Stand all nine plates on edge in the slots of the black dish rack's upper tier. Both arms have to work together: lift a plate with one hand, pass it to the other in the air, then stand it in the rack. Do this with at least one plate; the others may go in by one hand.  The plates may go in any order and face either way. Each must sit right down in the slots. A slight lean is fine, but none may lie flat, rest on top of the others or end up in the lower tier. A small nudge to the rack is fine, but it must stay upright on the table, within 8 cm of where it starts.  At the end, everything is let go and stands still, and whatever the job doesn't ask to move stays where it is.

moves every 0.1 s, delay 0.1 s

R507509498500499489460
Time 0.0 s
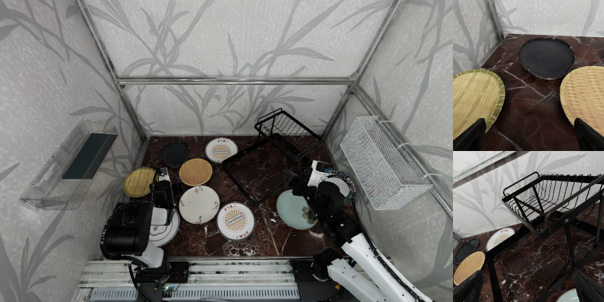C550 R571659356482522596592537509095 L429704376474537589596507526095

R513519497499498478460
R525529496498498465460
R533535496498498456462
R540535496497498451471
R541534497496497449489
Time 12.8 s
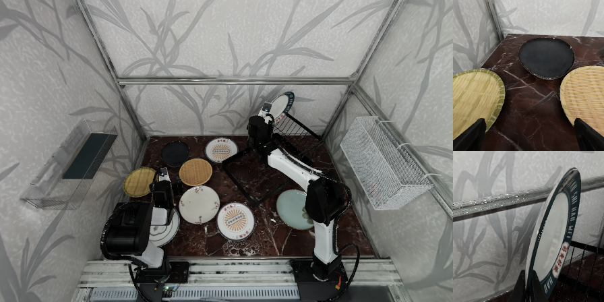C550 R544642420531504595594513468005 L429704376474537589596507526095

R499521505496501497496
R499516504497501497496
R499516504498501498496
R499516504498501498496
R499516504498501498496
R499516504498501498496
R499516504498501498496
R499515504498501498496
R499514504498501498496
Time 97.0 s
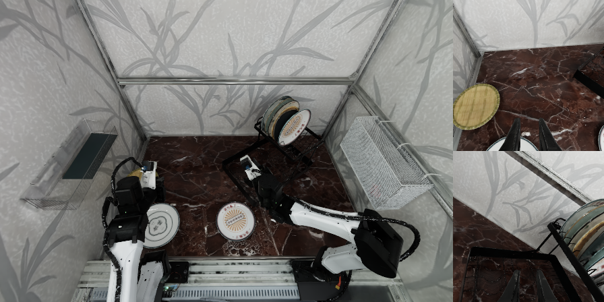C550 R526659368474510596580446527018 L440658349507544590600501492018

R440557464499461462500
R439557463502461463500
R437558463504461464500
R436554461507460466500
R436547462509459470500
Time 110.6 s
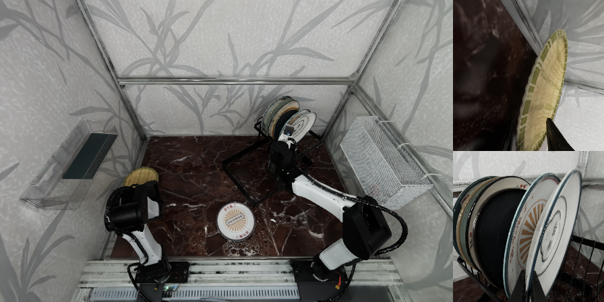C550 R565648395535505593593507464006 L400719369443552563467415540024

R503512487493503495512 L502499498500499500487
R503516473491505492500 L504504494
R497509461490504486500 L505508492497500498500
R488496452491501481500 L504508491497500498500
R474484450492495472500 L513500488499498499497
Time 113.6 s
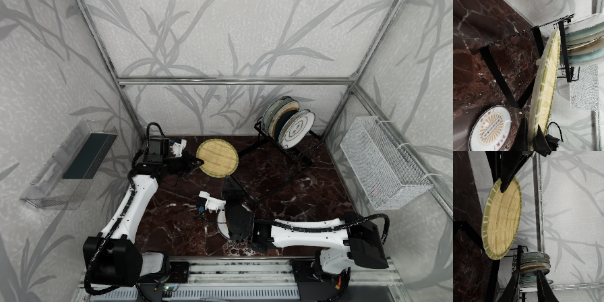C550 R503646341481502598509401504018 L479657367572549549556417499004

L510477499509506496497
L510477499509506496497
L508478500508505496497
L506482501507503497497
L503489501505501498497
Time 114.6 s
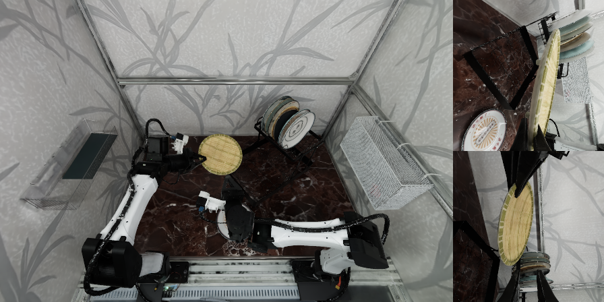C550 R503646341481502598509400504018 L482651367577542548553416489004

L499502500
L499503500
L499503500
L499503500
L499503500
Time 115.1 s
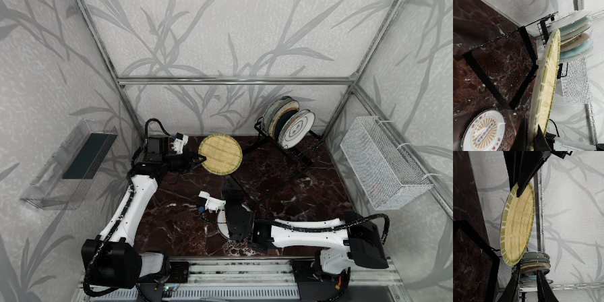C550 R503646341481502598509400504018 L482650366577542548552415489004

L499503500
L499503500
L499503500
L499503500
L499503500
L499503500
R493509506496498502516 L499503500
R486517512493495504516 L499503501
R484523523491495504509
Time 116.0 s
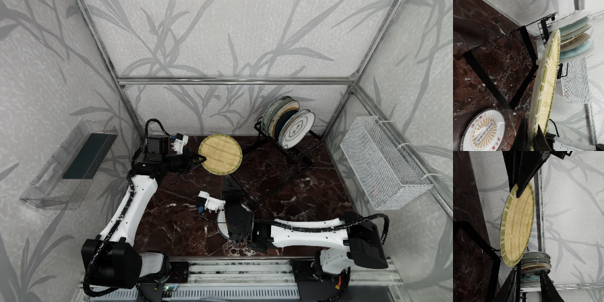C550 R502646341480503598510401505029 L482651366577542548552415490004

R486527531491496504500
R491521534493499502500
R492515532495499502500
R497508524498500501500
R502506520499501501500
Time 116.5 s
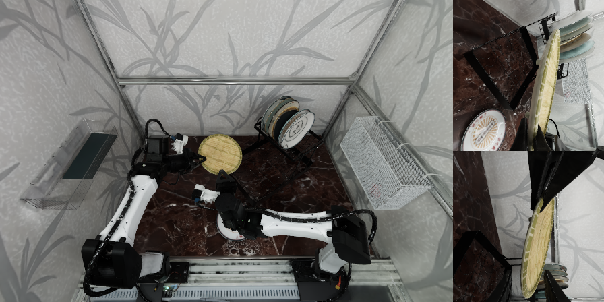C550 R497654352478511597512402514033 L482651366577542548553415490004

R504503513
R503500508
R502498505
R502498505
R502498505
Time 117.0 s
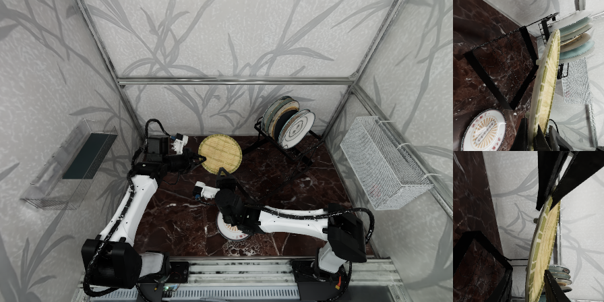C550 R497656355478512597511402515033 L482651366577542549553416490004

R502498505
R502498504
R501498503
R500498501
hold
hold
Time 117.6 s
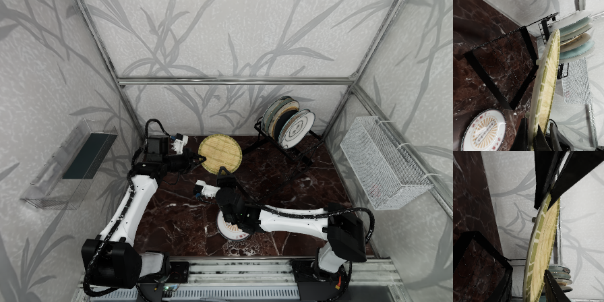C550 R498655356478512597512402515033 L482651366577542549553416490004

hold
hold
hold
R500500500500500500467
R500500500500500500467
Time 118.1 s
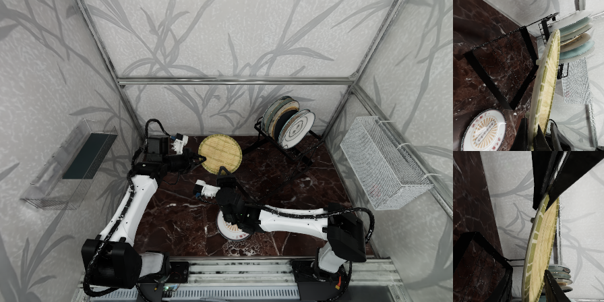C550 R498655356478511597513402514024 L482651366577542549553416490004

R500500500500500500486
hold
R501499500
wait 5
L499502500499500501515
L498503500498499501515
L490495488497501499512
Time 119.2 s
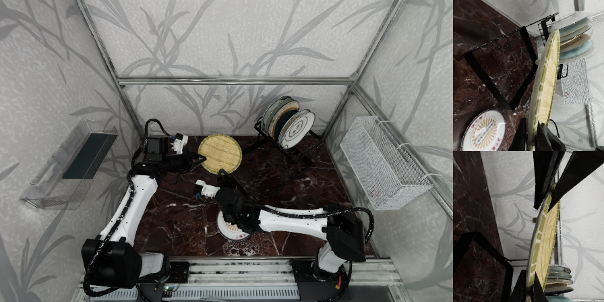C550 R497656356478512597513402515005 L482651367577542549553416489018

L482487476496504498500
R517496496501504500496 L472503466491505493500
R532493491500508501496 L467517458488505488500
R555474492501516506496 L477546456486506486500
R570450495503522511496 L491566456485507486500
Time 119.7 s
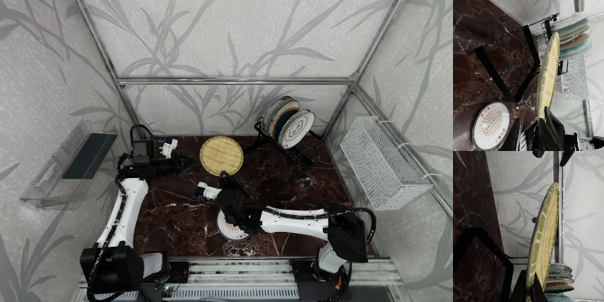C550 R503657355481514597509402516005 L469656359578541547549413495018

R581434496505527518496 L510572453487511489500
R587434497506529520496 L519566451491513492500
R587441498506530523496 L526561452495516495500
R585446499507530526496 L531561452496518497500
R582452504509530532496 L532558454496519498500
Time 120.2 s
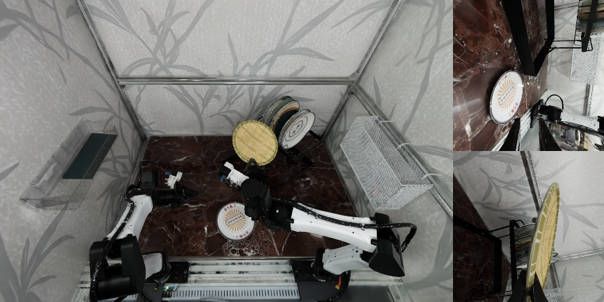C550 R528635355506506600534406503005 L474686342586543529544410504018

R579457508512529536496 L529556457495519499500
R568468516515527539496 L520540469494513499500
R557476522517523541496 L513528478493508498500
R544483528520517543496 L506513489495503498500
R534487533523512545496 L504506492495501498500
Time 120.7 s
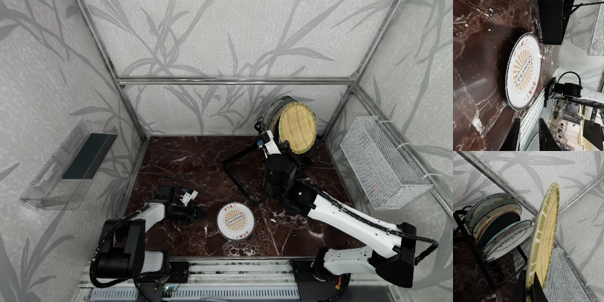C550 R558619363542501591571438467005 L483705329589545509545411500018

R525496536525507544496 L503501492495500498500
R519499538527504544496 L502501491494500498500
R515509537526500542496 L502501490492500498500
R512517537524498539496 L502501490492500498500
R509523534521497534496 L502501490492500498500
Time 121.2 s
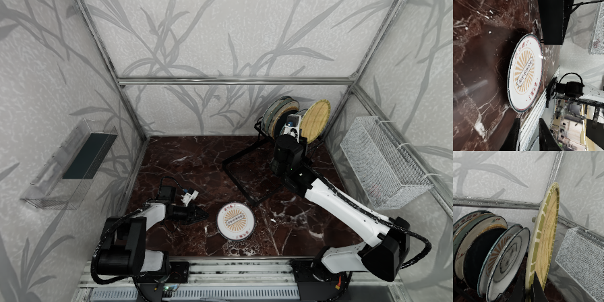C550 R569622377553500585584483448005 L483705329589544510545411498018

R505531532517496528496 L502500491493500498500
R501527525511497519496 L502499494494500498500
R498517519506498511496 L501498497496500498500
R497506510504498507496 L501499498
R497500505503499504496
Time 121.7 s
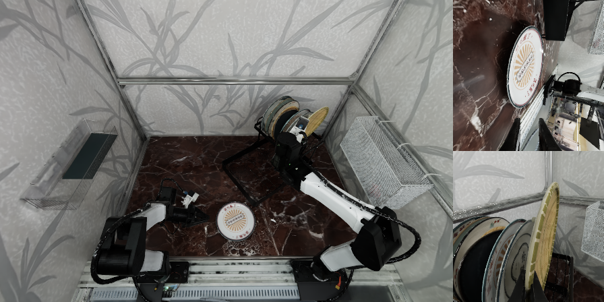C550 R573632387553501585584512448005 L483706327590544506543410504018

R498497502503499503496
R498497502503499503496
R498497502502499502496
R498498501
R498498501
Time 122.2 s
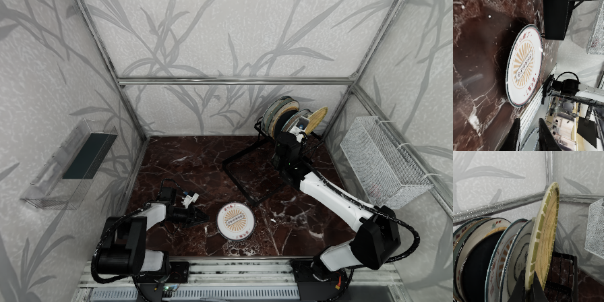C550 R573632387552501585584515448005 L484705327590543506543410504018

R499498501
R499498501
R499498501
R499498500
R500498500
R500498500
R500498500
hold
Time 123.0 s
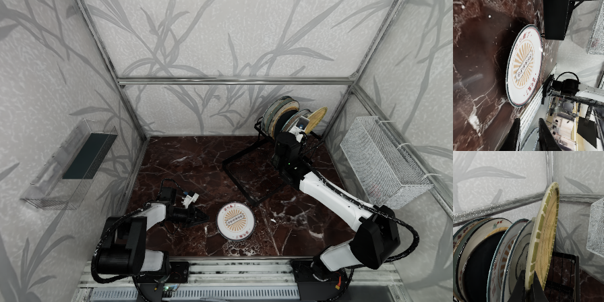C550 R572631388552501586584516449005 L484705327590543506543410504018

hold
hold
hold
R498512503500501500496 L500510506502499504513
R496525507501502499496 L501520512503498507513
R494536508 L503529512502498509507
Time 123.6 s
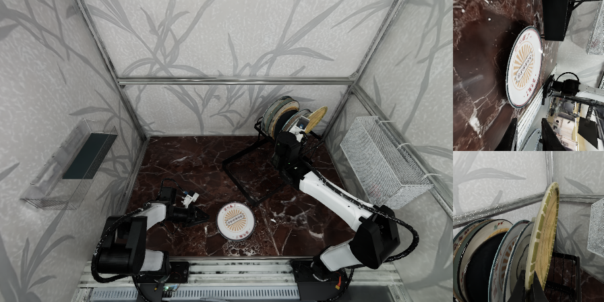C550 R572631388552500586584518449005 L484706327590543507543410503027

R495544506498502498496 L504533510501498510500
R497542503495502496496 L505528509501497510500
R499536501494502495496 L505523508501497509500
R500534499493502494496 L506518510502496508500
R501536498491502493496 L507516511501496507500
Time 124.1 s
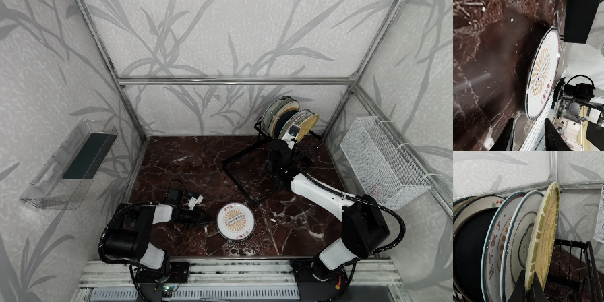C550 R570645392552501585584515448005 L487715328587550505549413504030

R501527498493501494496 L512514511501496506500
R501515498495500496496 L516511511502495505500
R501508497497500498496 L517509509502496504500
R501506497497500498496 L517506508502495504500
R501506497497500498496 L513504507502496503500
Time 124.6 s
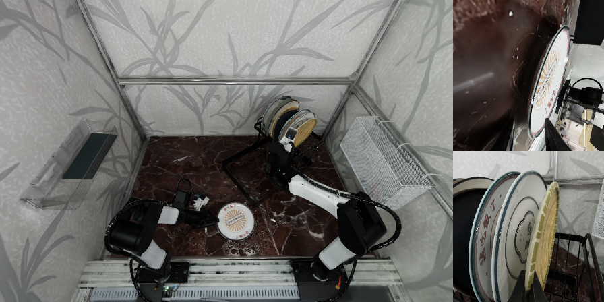C550 R570650392553503585584510447005 L494720328585553504553415505030

R501506497497500498496 L510502504502498502500
R501506497497499498496 L504502505502498502500
R500506497497500498496 L501503506502497502500
R501506497497500498496 L499503506502497502500
R501506497498500498496 L499503505502497503500
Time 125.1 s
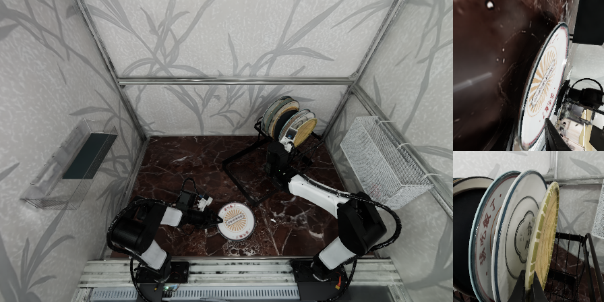C550 R570650392553503585584509447005 L497719328585552504552415505030

R501504498 L499503505502498503500
R501502498 L499503505502498503500
L499502504502498502500
L499502504
L499501502
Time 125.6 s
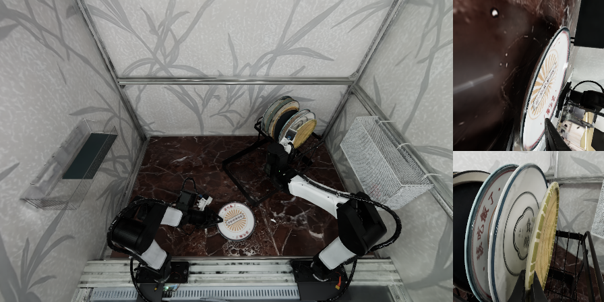C550 R570651391553504585584508447005 L497720329584554505553416505030

hold
hold
hold
R499500500500499500514 L499501500500500501470
R498500500500499500514 L498501499500500501470
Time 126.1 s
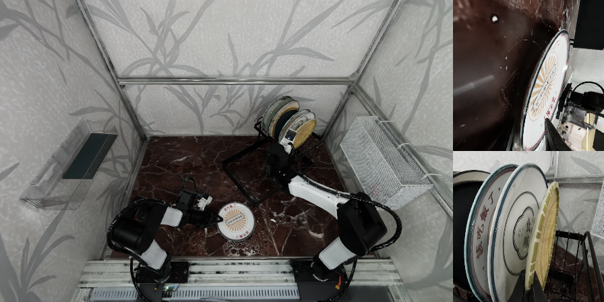C550 R570652391553504585585507447006 L497720330584554506554416504021

R493498490499500500512 L498500499500500500489
R489496479498501499500 L497499498
R479494468494499494500 L497499499
R474495462490497488500 L497499498
R466500461484491477500 L496485493499505496497
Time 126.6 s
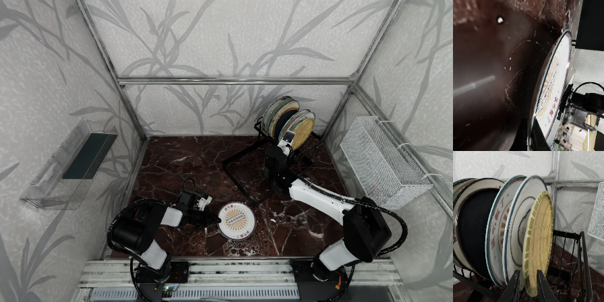C550 R564647383550503587587505450018 L496720330583555507555416504004

R459505461479486467500 L495471489499508493497
R454508462478482460500 L490460488501508494497
R452507463479480457500 L489450490504507495497
R453505464481480456500 L483439498512504499497
R452503465484479455500 L478434503517501503497
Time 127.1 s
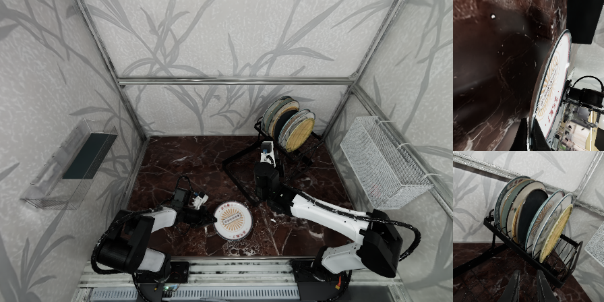C550 R545645367528506596589461477018 L491710328583556508556417500004

R450500466487479456500 L478425519518496505497
R448496467490478456500 L480422532515491506497
R446497468492477456500 L485424546507486505497
R443498469493477456500 L488427553501483503497
R443502469496477455500 L489429555500482501497
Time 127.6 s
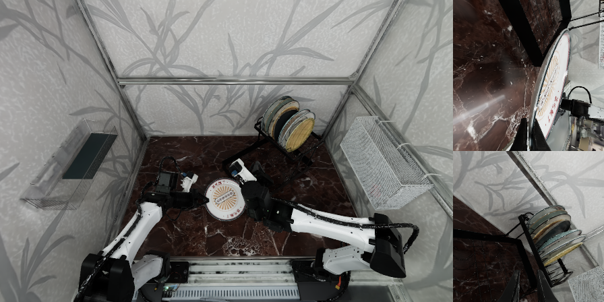C550 R528644354505508600564423503018 L484683341576558528562422490004

R442506468497478454500 L489429555501482501497
R445510470499480457500 L490433547504485500497
R447509472501481462500 L491436541506488500497
R461511482501487474500 L495449529507492498497
R473513490500492483500 L498458521507496497497
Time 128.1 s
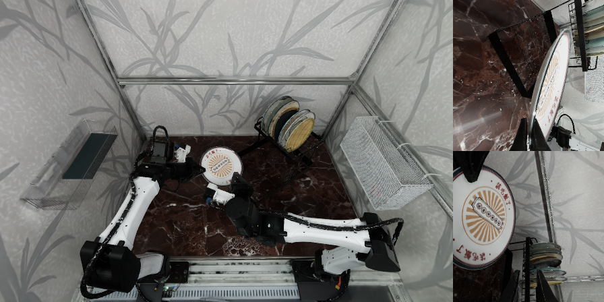C550 R508644341482512598516402515018 L480658362567559545566425500004

R483511496500496490500 L500471511506498497497
R487507498499497495500 L500477508505500497497
R489504498499498498500 L500480506505500498497
R489504498 L501479506506500498497
R489504498 L501478506507500497497
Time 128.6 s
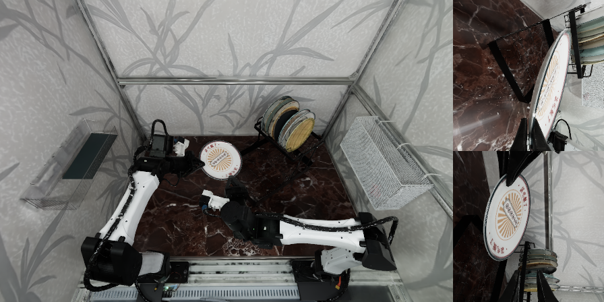C550 R506645340481513597508401515018 L480657364566559546566425502004

R489504498 L501477505507501497497
R491504498 L501479505507501497497
R495504499 L501484503505501498497
R498502500 L502491501503501498497
L503494500502502498497
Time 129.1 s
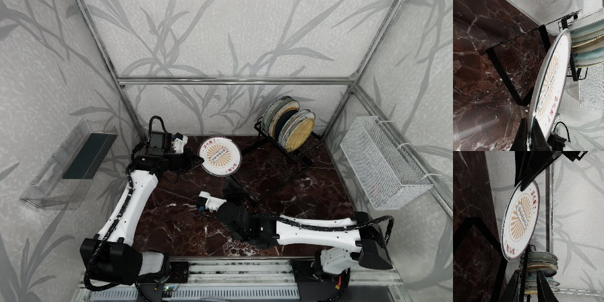C550 R503646340480514597507401516018 L480652365566557549566424499004

L502495500
L502496500
L501497500
hold
hold
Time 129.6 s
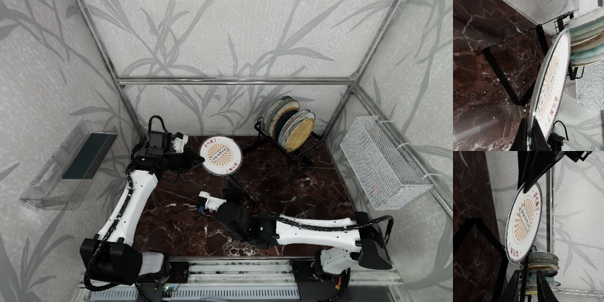C550 R503646340480514597507402516018 L480651365568555548564423498004

hold
hold
R494510505496498502517
R487519511493496505517
R484525521491496505509
R486526529490497504500
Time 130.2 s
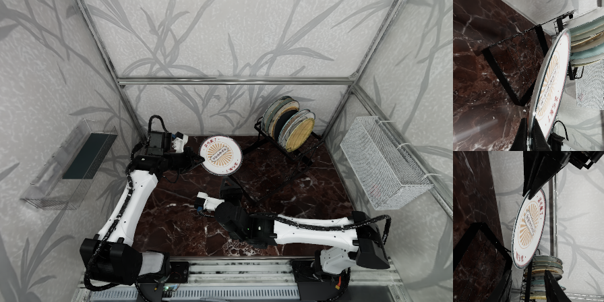C550 R500649341476517596509402520034 L480651365568555548564423497004

R490517533493498504500
R492509532497499504500
R497506525499500502500
R500505520500501501500
R501501512
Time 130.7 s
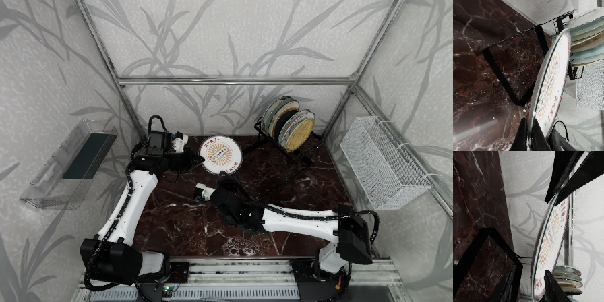C550 R498658352477525594510405528034 L480651365568555548564423497004

R501496507
R501494505
R501494505
R501494505
R501494505
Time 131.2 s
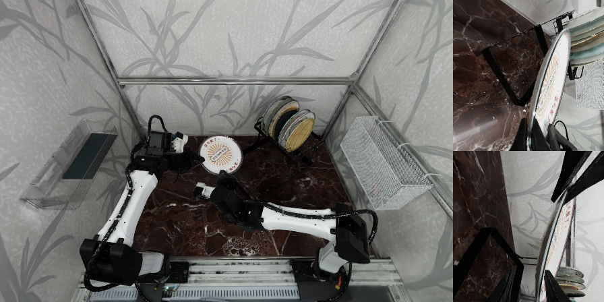C550 R498658353477526594510405528034 L480651365568555549564423497004

R501495504
R501496502
R500498501
hold
hold
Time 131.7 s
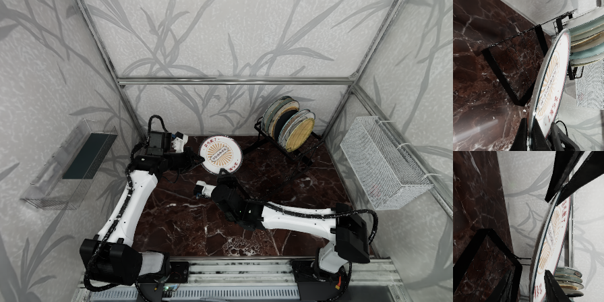C550 R498657354477524594511404527034 L480651365568555549564423497004

hold
hold
R501500500500500499466
R501500500500500500466
R501500500500500500486
